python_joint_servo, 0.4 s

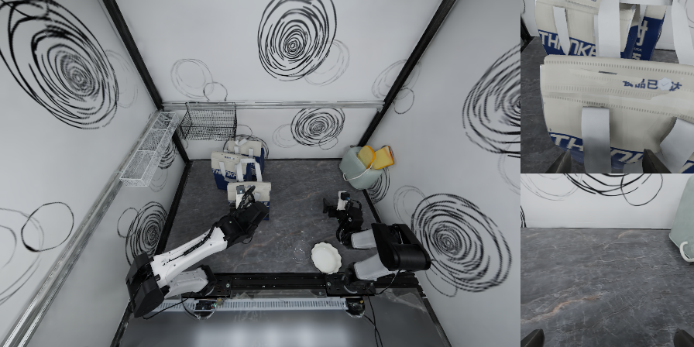R joints -3 88 12 63 -4 0, 363 -309 111, 97 3 -25, 3 -100 -1, 92. L joints -53 67 53 -33 -52 -42, 282 151 244, 88 14 -45, 16 -99 1, 51. Camera -104 83 901, 64 -1 -77, -1 -100 0
right.servo_j([-0.056, 1.542, 0.201, 1.108, -0.070, 0.006])
right.gripper.move(0.092)
left.servo_j([-0.918, 1.171, 0.919, -0.573, -0.909, -0.727])
left.gripper.move(0.051)

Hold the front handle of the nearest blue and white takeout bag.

left.servo_j([-0.919, 1.163, 0.930, -0.626, -0.947, -0.753])
left.gripper.move(0.050)
